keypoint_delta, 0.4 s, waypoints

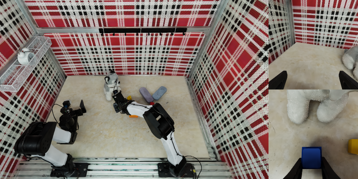R -121 844 538, -32 75 58, 87 -1 49, 31. L -405 746 490, -18 3 98, 98 -6 18, 95. Camera 887, 0 78 63, 100 1 0

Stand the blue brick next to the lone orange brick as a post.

R534427461523492522469493491 L500500500
